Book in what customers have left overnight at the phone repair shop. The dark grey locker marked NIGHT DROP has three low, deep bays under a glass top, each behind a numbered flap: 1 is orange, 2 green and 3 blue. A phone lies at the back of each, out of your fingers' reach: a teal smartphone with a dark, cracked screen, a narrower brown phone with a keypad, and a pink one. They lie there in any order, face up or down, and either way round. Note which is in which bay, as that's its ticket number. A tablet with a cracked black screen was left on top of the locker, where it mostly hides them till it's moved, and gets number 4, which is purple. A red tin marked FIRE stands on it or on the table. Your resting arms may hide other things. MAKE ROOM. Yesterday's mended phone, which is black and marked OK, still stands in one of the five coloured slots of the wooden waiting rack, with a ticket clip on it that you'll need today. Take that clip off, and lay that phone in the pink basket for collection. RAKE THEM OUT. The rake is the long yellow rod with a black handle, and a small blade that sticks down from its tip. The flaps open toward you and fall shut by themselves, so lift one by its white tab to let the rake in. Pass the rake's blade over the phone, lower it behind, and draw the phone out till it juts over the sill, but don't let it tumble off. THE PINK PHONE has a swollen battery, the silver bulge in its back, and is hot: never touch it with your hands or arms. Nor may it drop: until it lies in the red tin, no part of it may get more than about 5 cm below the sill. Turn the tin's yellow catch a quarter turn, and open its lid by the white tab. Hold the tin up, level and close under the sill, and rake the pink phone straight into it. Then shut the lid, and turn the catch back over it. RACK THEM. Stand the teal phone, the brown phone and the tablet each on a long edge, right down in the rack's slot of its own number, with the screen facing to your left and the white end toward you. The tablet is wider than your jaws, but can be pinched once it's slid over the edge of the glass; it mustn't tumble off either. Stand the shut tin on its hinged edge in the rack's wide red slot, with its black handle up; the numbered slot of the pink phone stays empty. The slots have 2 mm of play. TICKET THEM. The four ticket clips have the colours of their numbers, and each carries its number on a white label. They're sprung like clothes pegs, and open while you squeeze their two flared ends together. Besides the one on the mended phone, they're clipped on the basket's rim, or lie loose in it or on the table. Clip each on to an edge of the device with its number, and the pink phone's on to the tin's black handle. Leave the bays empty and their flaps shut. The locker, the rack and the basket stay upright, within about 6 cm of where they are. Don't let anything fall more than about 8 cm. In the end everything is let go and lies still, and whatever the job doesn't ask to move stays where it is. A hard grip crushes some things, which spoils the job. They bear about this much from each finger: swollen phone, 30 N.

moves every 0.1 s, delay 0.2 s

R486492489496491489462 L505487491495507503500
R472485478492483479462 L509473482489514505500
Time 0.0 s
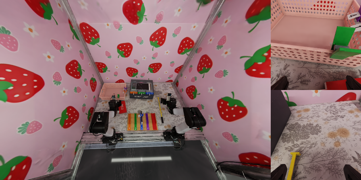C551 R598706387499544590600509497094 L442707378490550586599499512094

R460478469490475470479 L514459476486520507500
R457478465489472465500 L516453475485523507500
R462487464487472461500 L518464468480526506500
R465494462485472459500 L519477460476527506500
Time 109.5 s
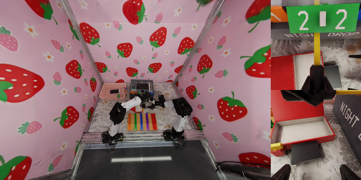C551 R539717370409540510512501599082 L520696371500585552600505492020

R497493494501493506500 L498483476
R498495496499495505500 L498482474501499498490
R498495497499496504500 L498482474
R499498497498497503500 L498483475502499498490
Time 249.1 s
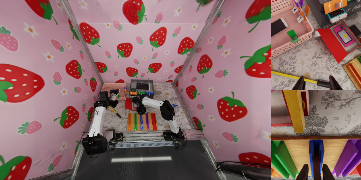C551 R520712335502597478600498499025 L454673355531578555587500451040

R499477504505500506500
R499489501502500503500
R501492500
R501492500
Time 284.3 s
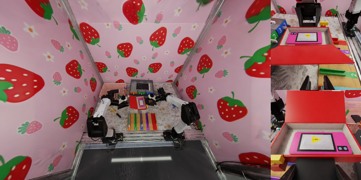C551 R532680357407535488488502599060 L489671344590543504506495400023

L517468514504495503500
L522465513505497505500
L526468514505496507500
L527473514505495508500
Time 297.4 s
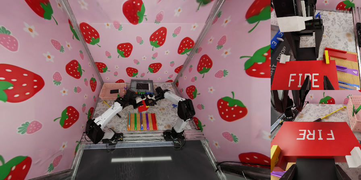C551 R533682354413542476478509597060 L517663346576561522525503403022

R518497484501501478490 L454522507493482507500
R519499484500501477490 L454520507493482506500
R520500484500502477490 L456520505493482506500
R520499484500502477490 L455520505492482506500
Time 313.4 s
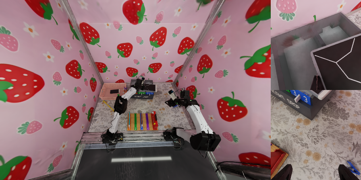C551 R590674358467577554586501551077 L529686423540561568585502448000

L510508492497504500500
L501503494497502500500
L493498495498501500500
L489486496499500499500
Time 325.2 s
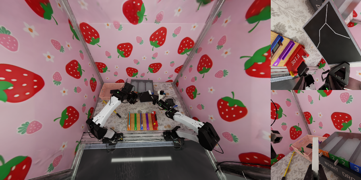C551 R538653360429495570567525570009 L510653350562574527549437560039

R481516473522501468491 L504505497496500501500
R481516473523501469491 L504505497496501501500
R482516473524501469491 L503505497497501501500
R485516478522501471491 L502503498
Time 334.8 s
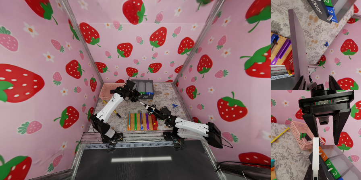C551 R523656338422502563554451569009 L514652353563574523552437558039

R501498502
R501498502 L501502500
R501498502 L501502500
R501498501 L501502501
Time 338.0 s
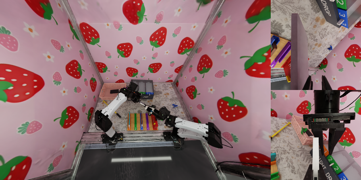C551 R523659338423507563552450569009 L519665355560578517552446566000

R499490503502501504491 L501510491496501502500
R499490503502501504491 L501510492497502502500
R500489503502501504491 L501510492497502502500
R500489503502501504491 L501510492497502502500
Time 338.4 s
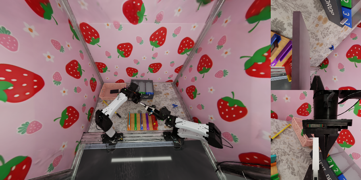C551 R523659338422507563551450569009 L519665355560578516552446566000

R500489503502501504491 L501510492497502502500
R500489503502501504491 L501509492497502502500
R500489503502501504491 L501509492497502502500
R500489503502501505491 L501509492497502502500
R500489503502501505491 L501509492497502502500
R500489502502501505491 L501509492497502502500
R501488502502501504491 L501508492497502501500
R501488502502501504491 L501508492497502501500
R501488502502501504491 L502508492497502501500
R501488502503501504491 L502508492497502501500
R501488502503501504491 L501508492497502501500
R501488502503501504491 L499494496497502501500
R501488501503501504491 L496480500497502502500
R501489501503501504491 L485466497497502501500
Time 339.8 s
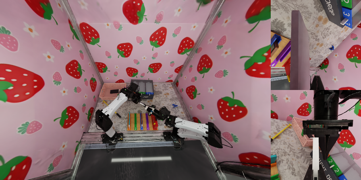C551 R523659338422507562552450570009 L519665355560578516552446566000

R501495500502500503491 L474457493
R500506498 L470469488499502501520
R501515498498500496491 L473483487499501502520
R501521499497500494491 L479494487499501502515
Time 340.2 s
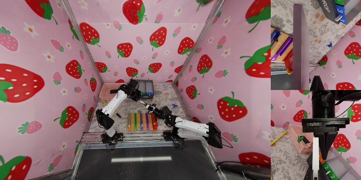C551 R522651339422496563556452567009 L516654355561578514553447567005

R503520501497502494491 L480497485499501503500
R503518502497502495491 L480498484499501503523
R504516502498503495491 L481499482499501503523
R504512503498503497491 L482500482499500502513
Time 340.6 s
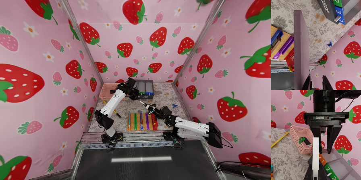C551 R522653337421499561554451569009 L514654355561578514553447566029

R505505505499504498491 L484499483
R505502506500504499491 L485497485
R505501506500504499491 L486496485498500503500
R505501506500504500491 L486496485498500503500
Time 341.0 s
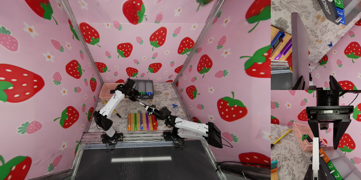C551 R521656337420502560552451570009 L513655355561578514553446566041

R505501506500504500491 L485495485498500503500
R505501506500504500491 L485496485498500503500
R505501505500504500491 L486497485498500503500
R504501505500503500491 L487499486497500503500
R504501505500503500491 L488500487496500503500
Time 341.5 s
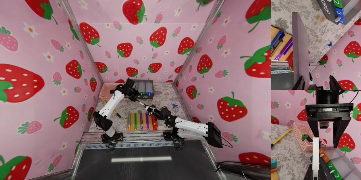C551 R521656337420501560552451570009 L512654354561578515553445565041

R504500504 L489501488496499503500
R499501498 L495499495
R481508480498486496491 L506491513507499496500
R473514474497481494491 L510488521511499494500
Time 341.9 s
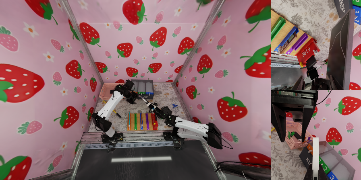C551 R530652346435496576568452556009 L507657345555584504557459571042

R474515476497481494491 L511488521511499494500
R478514480497483495491 L511488520511500494500
R482511483498485496491 L510489518510500495500
R484508486498487497491 L508490515508499495500
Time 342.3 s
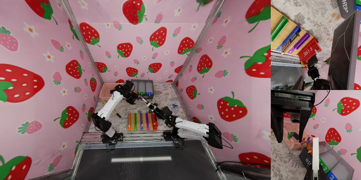C551 R527653343431498572564452560009 L507656346556583506557457570042

R487506488499489498491 L506492512506500496500
R490503490500492499491 L504493509505500497500
R493500493500494500491 L503495505503500499500
R496498496500496501491 L501497502
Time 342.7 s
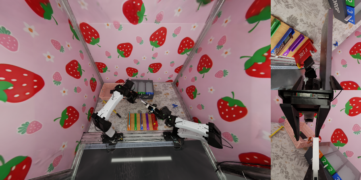C551 R524656340426502567557451565009 L509655349558580511555451567042

R498498498
L499502500
R501498502 L499503499
R501498502 L499503499
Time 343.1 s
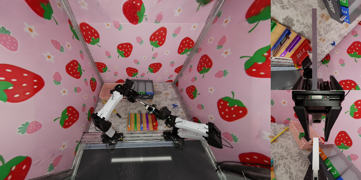C551 R523656339423502563554451568009 L509653350559580513555449566042

R501498502 L499503499
R501498502 L499503499
R501498502 L500502499
R501498502 L500502499
R501498501 L499502499
R501497501 L499502499
R501497500 L500502499
R501497500
R500497500
R501498500 L504511503501498499500
R501497500 L508519505503497498500
R501498500 L509519506504497498500
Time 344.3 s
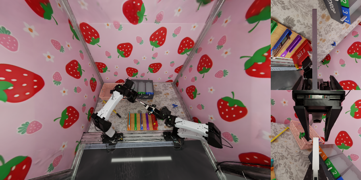C551 R523656339423502563554451568009 L509654350559580513555449567042

R501498500 L512511506505498497500
R501498500 L513503508505498496500
L512503506504499497500
L509502504503499498500
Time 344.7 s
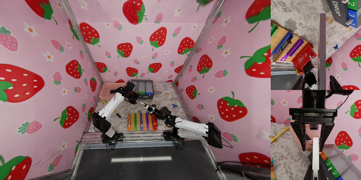C551 R523656339423502563554451568009 L511662351558580514554450567042

L508503503501499499500
L508505502
L508508502499500500500
L509510502498500501500
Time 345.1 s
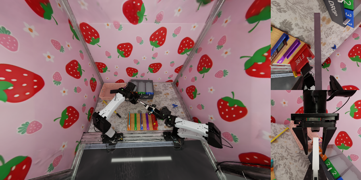C551 R523656339423502563555451568009 L513662352559580515554448566042

L508511502
L507511503497500501500
L506508502
L505505502
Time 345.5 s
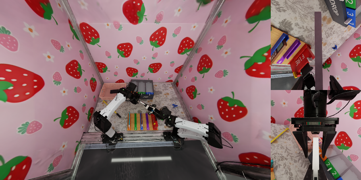C551 R523656339423501563555451568009 L514664352558581514555449566042

L505504502
L505503502
L505503502
L505503502499500499460
L504503502499500499460
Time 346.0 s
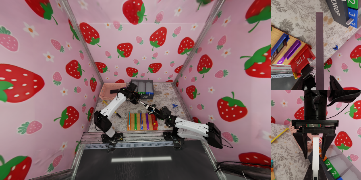C551 R523656339423501563555451568009 L514665352557581513555450567042

L503501501500500499480
L502501499499500500493
L502501499499500500493
L502501500499500500493
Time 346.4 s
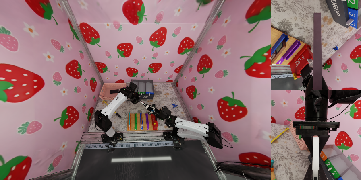C551 R523656339423502563555451568009 L515665353558581513555450567009

L502501500
L502501500
hold
hold
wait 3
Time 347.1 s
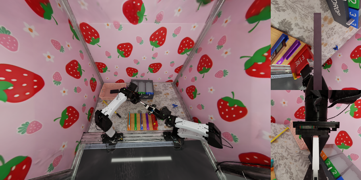C551 R523656339423502564555452568009 L515666353558581513555450567009

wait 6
R499499500501500500523 L503501497500500499493
R499499500501500500523 L507504496
R508496489500500499518 L506503496
R516503479497500495500 L501500501503501499493
R523504470495501493500 L496497505505501499493
R526511469494502491500 L495498505505502499493
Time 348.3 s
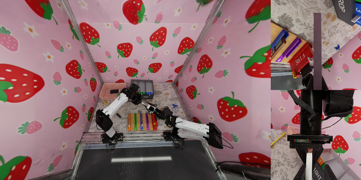C551 R525648336422492563558451566030 L519667351557581510554453570009

R530537491487507480500 L496497505505502498493
R534556513482512471500 L496497504505502498493
R539564527478515466500 L496495504505502498493
R542568529474515466500 L498492503505502498493
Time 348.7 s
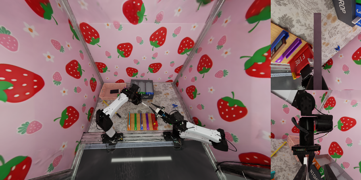C551 R536638328424487564562453563030 L518669351556582510555454570009

R544569524471513468500 L497490481506506504493
R544568519468510472500 L497491458507509510493
R544566515464509477500 L496494439509511516493
R543566513461509481500 L496499428509513520493
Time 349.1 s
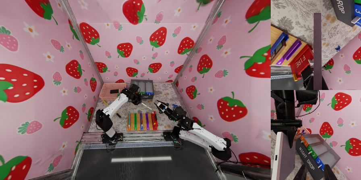C551 R551645341440512579564449557030 L518668349555583513559451565009

R544566511457509486500 L496508440511511524493
R545566509455510490500 L497515457514509526493
R549565508452511497500 L503522477517508526493
R550562506451512503500 L507524491520509526493
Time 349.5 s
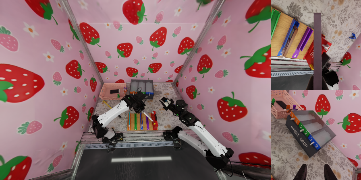C551 R568654352458539582569456557030 L523666325543589512578456544009

R544557502454512509500 L513526504521509525493
R534552496458510513500 L518524510523511524493
R519544488466506513500 L520519513524513523493
R510533483472504512500 L521516513525515522493
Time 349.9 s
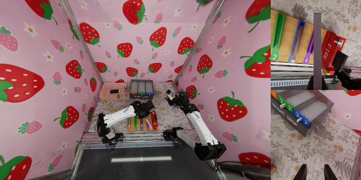C551 R586665363471564571582478553030 L528675320525594522592470526009

R502526481478502510500 L518517513524515521493
R499524481480501509500 L515520513523514521493
R496523479482500507500 L507519513517509518493
R494522479483500506500 L503516513513505515493
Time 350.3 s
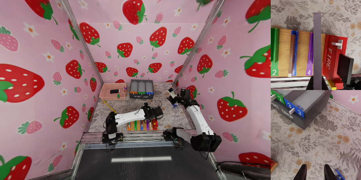C551 R591668365470570565585488551030 L536683320513593536599484505009

R493521479484500506500 L498509512509501511493
R494521479484500506500 L497504510508500509493
R494521479484500505500 L497501508507500507493
R494521479484500505500 L496501507507500507493
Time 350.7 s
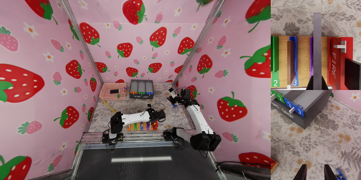C551 R591669364470570564585490552030 L538688322506591540600493500009

R495519480485500505500 L495501506506500507493
R496516482488500504500 L495501506506500506493
R497512485490500502500 L495501506506500506493
R498508489493500501500 L495501506506500506493
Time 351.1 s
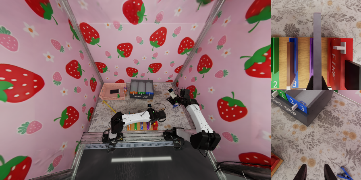C551 R590672362467574559585497552030 L538688322506591541600493500009

R499506492495500500500 L494501505506500507493
R499503495 L494501505505500506493
R500501498 L495500504503500505493
L496498503502499503493
